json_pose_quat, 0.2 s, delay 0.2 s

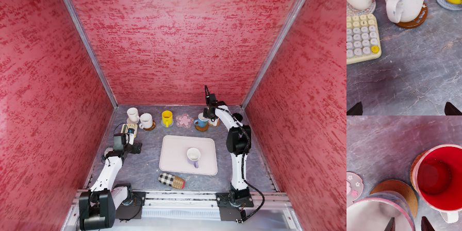R 528 -219 118, 44 -6 -90, -18 -98 -2, 29. L 295 301 111, 68 -13 -72, -18 -98 0, 91. Camera -149 37 928, 64 1 -76, 1 -100 0
{"right": {"position": [0.528, -0.219, 0.118], "rotation": [0.009, 0.970, -0.090, 0.227], "gripper": 0.029}, "left": {"position": [0.295, 0.301, 0.111], "rotation": [0.036, 0.923, -0.085, 0.372], "gripper": 0.091}}

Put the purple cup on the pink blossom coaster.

{"right": {"position": [0.504, -0.219, 0.161], "rotation": [0.022, 0.974, -0.088, 0.206], "gripper": 0.030}, "left": {"gripper": 0.092}}
